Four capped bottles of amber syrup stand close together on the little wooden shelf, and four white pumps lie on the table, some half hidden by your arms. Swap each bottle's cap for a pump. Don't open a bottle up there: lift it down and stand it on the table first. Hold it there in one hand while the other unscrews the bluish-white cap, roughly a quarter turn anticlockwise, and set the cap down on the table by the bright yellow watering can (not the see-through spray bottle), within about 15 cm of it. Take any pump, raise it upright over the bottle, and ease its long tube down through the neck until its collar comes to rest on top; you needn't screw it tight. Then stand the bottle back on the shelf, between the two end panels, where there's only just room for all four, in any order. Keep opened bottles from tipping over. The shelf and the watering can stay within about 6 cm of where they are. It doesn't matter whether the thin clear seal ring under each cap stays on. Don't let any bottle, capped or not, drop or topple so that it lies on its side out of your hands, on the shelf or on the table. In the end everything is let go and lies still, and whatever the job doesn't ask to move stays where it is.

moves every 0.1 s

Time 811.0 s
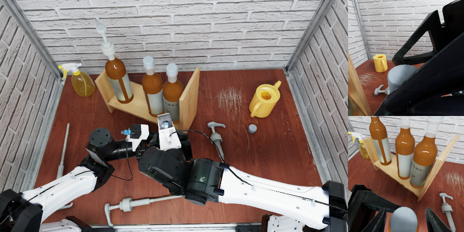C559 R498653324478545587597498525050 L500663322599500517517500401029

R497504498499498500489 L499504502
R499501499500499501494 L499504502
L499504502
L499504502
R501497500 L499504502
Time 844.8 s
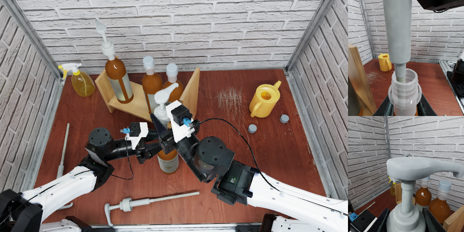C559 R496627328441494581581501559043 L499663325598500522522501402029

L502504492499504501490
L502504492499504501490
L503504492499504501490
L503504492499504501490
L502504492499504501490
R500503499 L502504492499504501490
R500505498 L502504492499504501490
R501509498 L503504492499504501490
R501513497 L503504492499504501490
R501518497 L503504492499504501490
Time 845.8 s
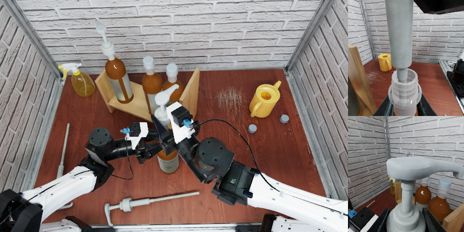C559 R496629327441495581581500559043 L499663325598500522522501402029

R500519498499500500490 L502504492499504501490
R500519498 L502504492499504501490
R500519499 L503504492499504501490
R500526499 L503503492499504501490
R499531500499500500490 L503504492499504501490
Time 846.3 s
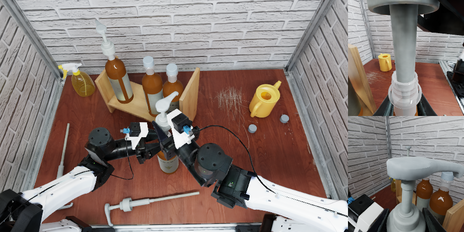C559 R496635327440496580580500560043 L499663325598500522522501402029

R499534501 L502504492499504501490
R499536501 L502504492499504501490
R499531502 L502504493499504501490
R499528502 L502504493498504501490
R500523502499501500490 L502504493498504501490
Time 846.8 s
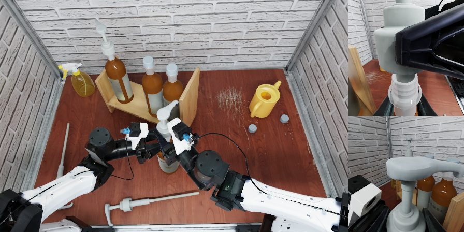C559 R496644326440496580580500560043 L499663324598500521521501402029

R500522502 L502504493498504501490
R500522502 L502504493498504501490
R500519502 L502504493498504501490
R500517502499501500490 L502504493498504501490
R501517502 L502504493498504501490
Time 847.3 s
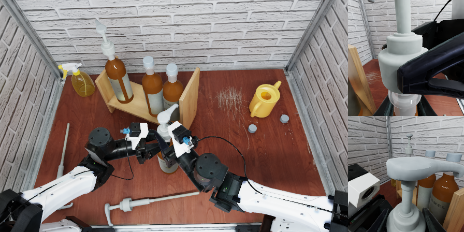C559 R496648326440496580580500561043 L499663324598500521521501402029

R501518502 L502504493498504501490
R501520502498501499490 L502503493498504501490
R500518502 L502504493498504501490
R500514502 L502504493498504501490
R501514502 L502504493498504501490
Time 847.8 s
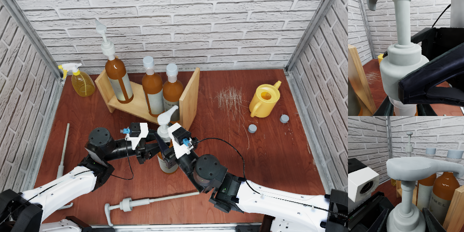C559 R496650326439497580580500561043 L499663324598500521521501402029

R501513502 L502504493498504501490
R501513502 L502504493498504501490
R501513502 L502504493498504501490
R501513502 L502504493498504501490
R501510502 L502504493498503501490
R501503501 L502504493498503501490
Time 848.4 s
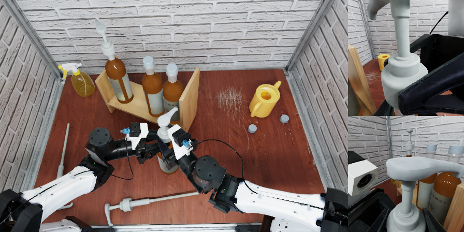C559 R495652326439497579579500561043 L499663324598500521521501402029

R501503501 L502504494498503501490
R501503501 L502504494498503501490
R501503501499501499528 L502504493498503501490
R501503501500501499528 L502504493498503501490
R501503501500501499525 L502504494498503501490
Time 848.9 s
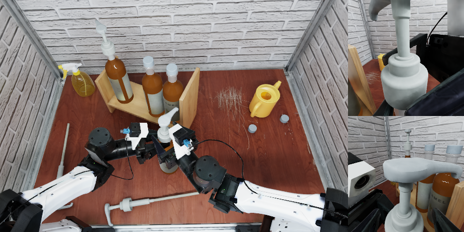C559 R496652327440497580580501560070 L499663324598500521521501402029

R499504500 L502504494498503501490
R499504500 L502504494498503501490
R499503500 L502504494498503501490
R502503495 L502504493498503501490
R505502490 L502504493498503501490
R514500480 L502495494500503500490
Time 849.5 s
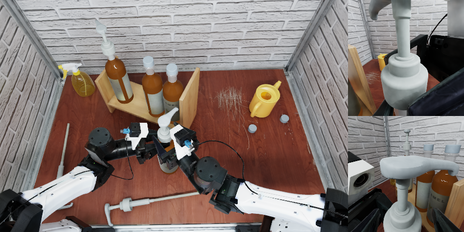C559 R497653326441497581581501559070 L499663324598500521521501402029

R520498469 L502486494501503499490
R518494473 L502485493502503499490
R521488473 L502478494503504498490
R523488472 L502470493504504497490
R519492475 L502469493505504496490
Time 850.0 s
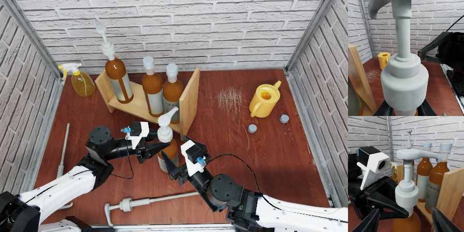C559 R504652314439498579579501561070 L499663325598502522522501402029

R516492482 L502469492505504496490
R513494489 L502469492506504495490
R509497492 L502469493506504494490
R507496495 L502469492506504494490
R505494498 L502469492506504494490
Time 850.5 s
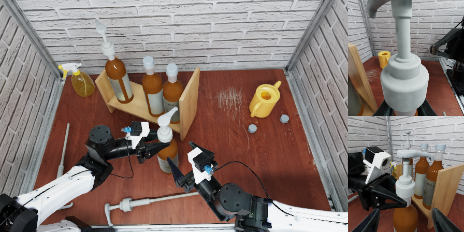C559 R508652310441499580580500559070 L499663325597504522522500402029

R503494498 L502469493506504494490
R502493498 L497466499506501493490
R502492497 L492463503507498493490
R502492497 L484456511508493492490
R501494498 L476448520509488491490
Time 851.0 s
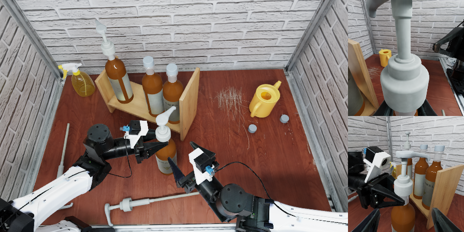C559 R508651310441498580580500559070 L497663325597506524524498403029

R500496499 L474444524511486491490
L472437528514483490490
L471430530517482490490
L479430522519486490490
L487430514521491489490
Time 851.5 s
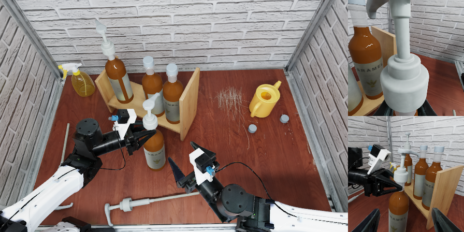C559 R509651310441498580580500559070 L487663335590512542543491410029

L486423513524491489490
L490423508525494489490
L491423507525495489490
L494424503526497489490
L496423501527499488490
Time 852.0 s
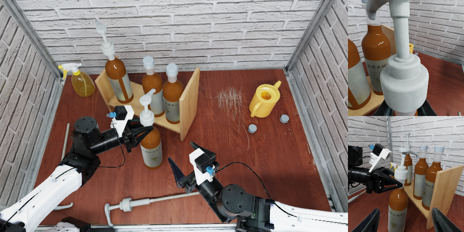C559 R508651310440498580580500560070 L485663338587514547548490413029

L497423500527499488490
L497423499527499488490
L498424499527500488490
L499427498527501489490
L490430507526496490490
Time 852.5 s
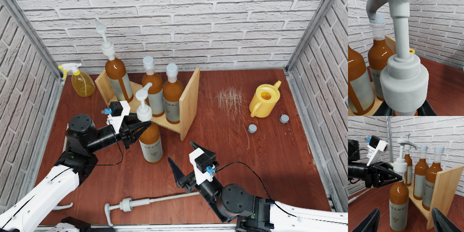C559 R508650310441497580580500560070 L484654339587508549550493414029

L480437515524491492490
L471444522521486494490
L477455518519488495490
L476457520518486496490
L474458521517485497490
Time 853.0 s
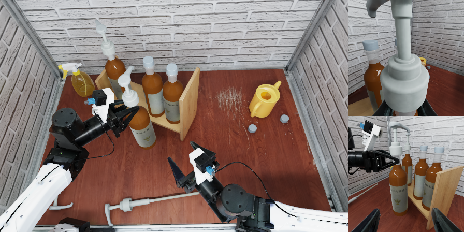C559 R508650310441497580580500560070 L475644345580502560560497420029

L469456524517483497490
L475458520517485498490
L472455523519483498490
L471452524520482498490
L469451525520482498490
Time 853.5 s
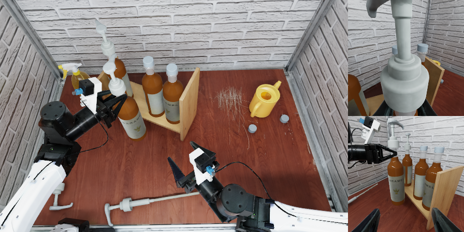C559 R508650310441497580580500560070 L465639352568503573573496432029

L468447530521477497490
L468444534522473497490
L477451528521479497490
L487455531521481497490
L496458534520482496490
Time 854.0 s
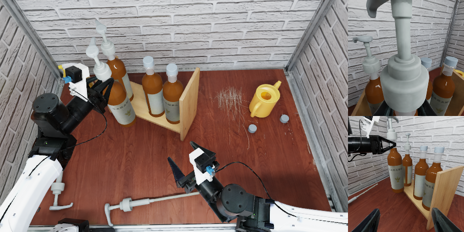C559 R508650310441497580580500560070 L456632362549500587587498451029

L508459540520487496490
L513456542522491496490
L514451542524493496490
L514446540526494496490
L514441537528494495490
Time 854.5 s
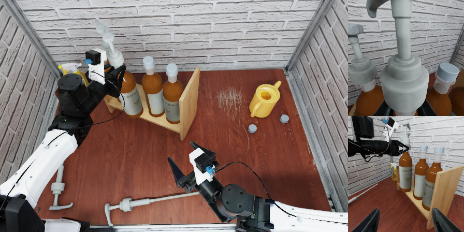C559 R508650310441497580580500560070 L462637379544507590590496456029

L516437535530495495490
L512445525530496495490
L508454516530497495490
L503460506530497495490
L501464501529497495490
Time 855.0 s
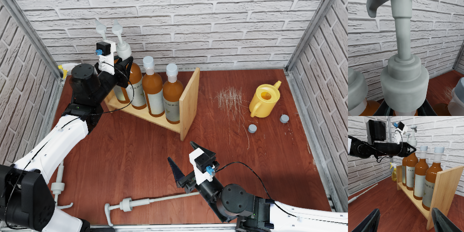C559 R508650310441497580580500560070 L466639388543506590590497458029

L501475501524497496490
L502488502518498498490
L503499504513498500490
L503498504513498500490
L503502504511498500490
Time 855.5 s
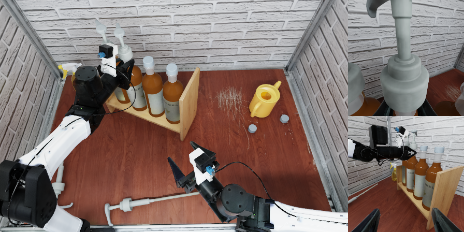C559 R508650310441497580580500560070 L466644389542507590591496458029

L503503503510498500490
L503507503509498501490
L503512503508498501490
L503515504506498501490
L503518504505498502490
L503521504505498502490
L503524505504498502490
L503527505503498502490
L503530505502498503490
L503530505502498503490
L503530505502498503490
L504530505502498503490
L503530505502498503490
L503529505501498502490
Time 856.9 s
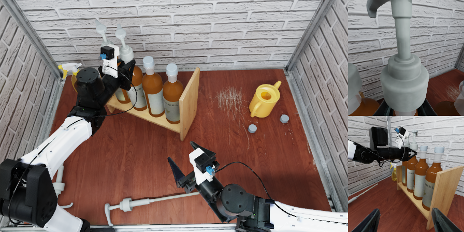C559 R508650310441497580580500560070 L467644389542504591591498458029

L501528505
L499528505497498502490
L497527504495498502490
L497527504493499503490
L498527503492499503490
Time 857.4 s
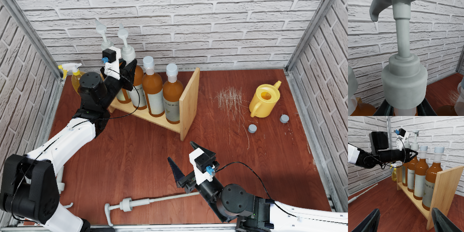C559 R508650310441497580580500560070 L468644390542498591591500458029

L498527503491499503490
L498526502491499503490
L498526502491499503490
L498514501494499502490
L498502500498499501490
L498502501498499501532
L498502501498499501532
L498502500498500501527
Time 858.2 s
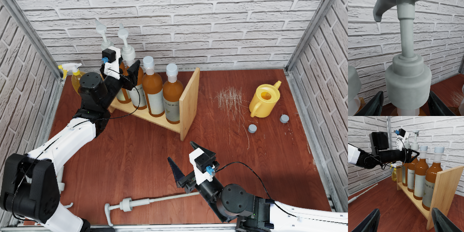C559 R508650310441497580580500560070 L467644390540497592592501460059

L501502499497502500500
L502502498497502500500
L502502498497502500500
L500502492497502500500
L497501487498502500500
